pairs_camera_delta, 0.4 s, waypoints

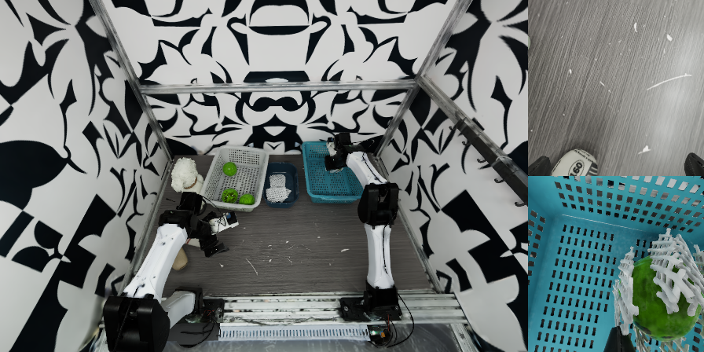R 328 -55 1092, -2 14 99, 99 -17 4, 2. L -150 221 804, 47 41 78, 34 73 -59, 91. Camera 907, 0 -63 -78

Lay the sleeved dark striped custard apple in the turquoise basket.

R: position x=+6 y=-9 z=+4 rotation rx=+2.4 ry=-0.3 rz=-0.4 grip=-2 | L: position x=+0 y=+0 z=+0 rotation rx=-0.3 ry=+0.0 rz=+0.0 grip=+1
